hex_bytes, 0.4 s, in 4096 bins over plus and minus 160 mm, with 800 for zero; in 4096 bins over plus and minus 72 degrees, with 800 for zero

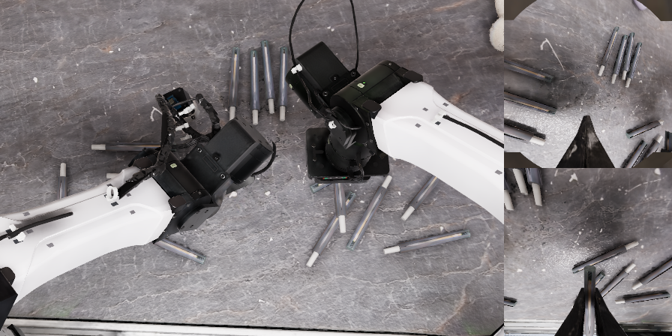R 123 765 266, 1 100 5, 100 -1 3, 13. L -48 771 283, 6 84 53, 90 -27 33, 0. Camera 838, 0 94 33, 100 0 0

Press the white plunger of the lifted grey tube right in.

A9774683579A858C5AFFF5B697B7F478F87A72DFFF
